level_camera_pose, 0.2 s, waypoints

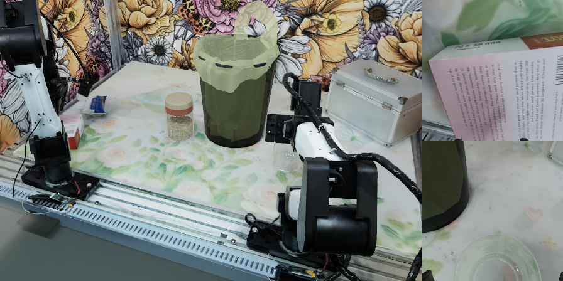R 205 529 812, 7 54 84, 100 1 -9, 93. L -457 585 998, 0 100 2, -3 2 -100, 41. Camera 668, 0 57 82, 100 0 0
R551632453507554584600501491093 L386646500500600502497502400041

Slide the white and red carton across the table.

R551629449507561579600500491094 L386646498500600500495500400040
